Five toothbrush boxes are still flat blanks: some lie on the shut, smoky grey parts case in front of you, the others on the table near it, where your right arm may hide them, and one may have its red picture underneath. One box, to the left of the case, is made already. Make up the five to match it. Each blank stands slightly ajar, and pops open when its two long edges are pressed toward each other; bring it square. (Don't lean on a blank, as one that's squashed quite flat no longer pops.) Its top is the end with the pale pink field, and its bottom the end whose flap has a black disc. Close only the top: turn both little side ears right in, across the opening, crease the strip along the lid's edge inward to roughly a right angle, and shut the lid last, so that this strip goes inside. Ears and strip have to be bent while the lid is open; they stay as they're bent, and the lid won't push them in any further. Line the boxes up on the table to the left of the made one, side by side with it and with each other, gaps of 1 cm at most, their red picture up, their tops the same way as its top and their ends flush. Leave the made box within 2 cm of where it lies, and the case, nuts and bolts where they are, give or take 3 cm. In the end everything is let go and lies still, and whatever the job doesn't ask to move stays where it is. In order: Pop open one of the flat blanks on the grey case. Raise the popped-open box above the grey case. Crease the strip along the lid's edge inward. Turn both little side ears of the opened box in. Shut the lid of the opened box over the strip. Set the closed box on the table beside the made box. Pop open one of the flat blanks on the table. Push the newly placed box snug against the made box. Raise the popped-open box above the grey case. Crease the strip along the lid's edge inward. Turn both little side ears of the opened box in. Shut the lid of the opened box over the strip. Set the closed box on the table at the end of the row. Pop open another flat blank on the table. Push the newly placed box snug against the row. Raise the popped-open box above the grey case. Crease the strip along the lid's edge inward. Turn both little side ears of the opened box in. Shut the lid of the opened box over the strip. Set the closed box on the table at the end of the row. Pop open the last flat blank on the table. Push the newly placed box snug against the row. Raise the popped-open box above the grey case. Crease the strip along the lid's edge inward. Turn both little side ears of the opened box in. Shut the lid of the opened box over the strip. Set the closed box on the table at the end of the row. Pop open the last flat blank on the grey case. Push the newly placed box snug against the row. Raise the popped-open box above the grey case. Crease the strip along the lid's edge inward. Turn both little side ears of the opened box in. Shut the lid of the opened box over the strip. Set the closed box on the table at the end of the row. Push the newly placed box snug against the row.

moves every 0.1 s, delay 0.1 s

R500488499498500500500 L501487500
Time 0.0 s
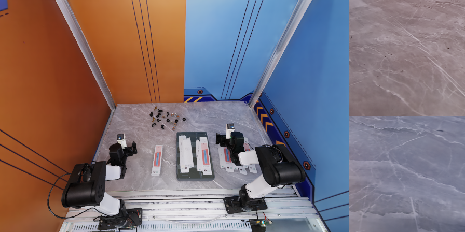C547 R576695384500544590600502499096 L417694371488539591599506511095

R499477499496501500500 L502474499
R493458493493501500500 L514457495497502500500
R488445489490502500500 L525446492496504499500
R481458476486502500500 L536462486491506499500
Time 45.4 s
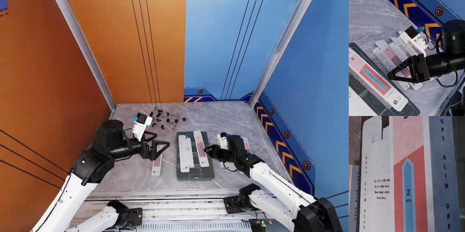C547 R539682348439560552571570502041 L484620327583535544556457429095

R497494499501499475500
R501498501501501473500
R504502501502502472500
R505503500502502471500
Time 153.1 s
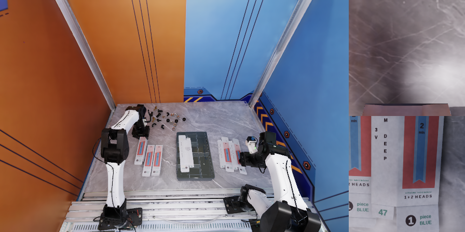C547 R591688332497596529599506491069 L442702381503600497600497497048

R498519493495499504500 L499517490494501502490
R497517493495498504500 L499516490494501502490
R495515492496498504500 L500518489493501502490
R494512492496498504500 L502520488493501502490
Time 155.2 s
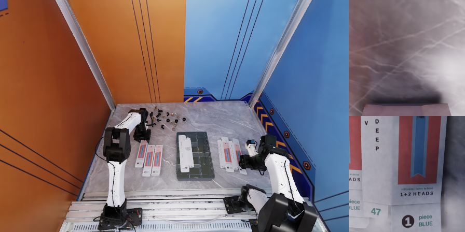C547 R591694330493597525599510491069 L443708379501600492600499496050

R500520494 L500502508500500500515
R501519497502501499500 L501501516
R502517500503502498500 L501500524
R503516502504502498500 L501499528
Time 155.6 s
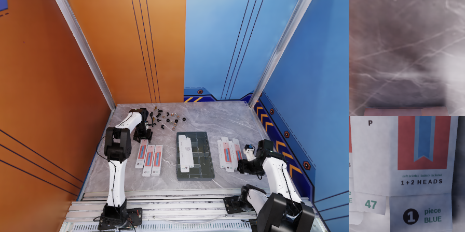C547 R590701326491597521599511490069 L443709381501600491600499496066

R504513504504502498500 L500497524
R505510506504502498500 L499497519
R505505507505501498500 L499498514
R505505507504501498500 L499498507
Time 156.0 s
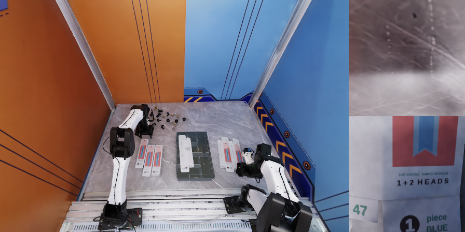C547 R589706325492597521599511489069 L444709389501600493600499496066

R504506506503501498500 L499499502
R504506506503501499500 L498499499
R503507506503501499500 L498499501
R503507506503501499500 L498499503
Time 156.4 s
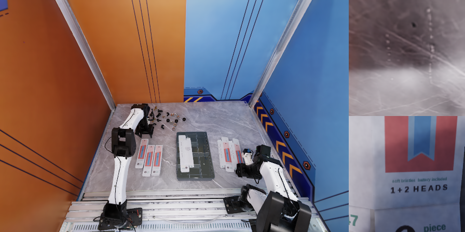C547 R590709325492597522599510489069 L444709390501600491600499496066

R503507506503500499500 L499499503
R503503506 L499499503
R503501507 L500500503
R503498507503500499500 L500500503
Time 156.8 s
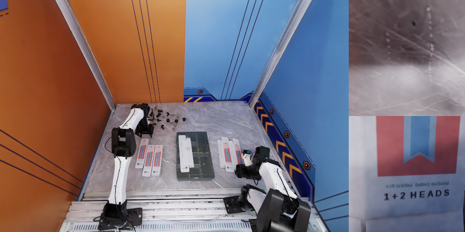C547 R590711325492597522599510489069 L444708390501600491600499496066

R503499505 L500500502
R502498504
R502499504
R501499504
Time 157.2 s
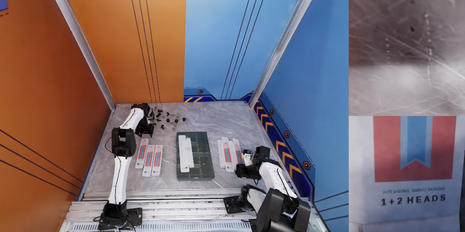C547 R590711325493597523599510489069 L444708390501600492600499495066

R501499503
hold
hold
hold
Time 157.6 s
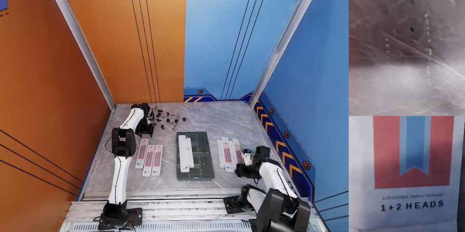C547 R591711326493597525599510489069 L444708390501600492600499495066

hold
R500500500500500500472 L500501500500500500461
R500500500500500500472 L500501500500500500461
R505498500500500500485 L500501500500500500477
R510497500
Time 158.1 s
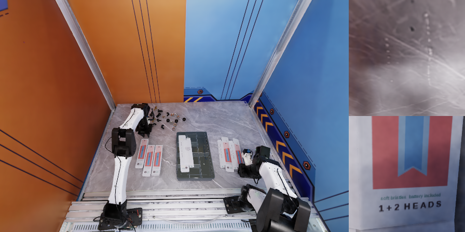C547 R591711326493597525599510489044 L444708390501600492600499495028

R516497500 L500500495
R519496502 L500499490
R520495504 L499495484
R519495505501497498500 L500487484504500499500
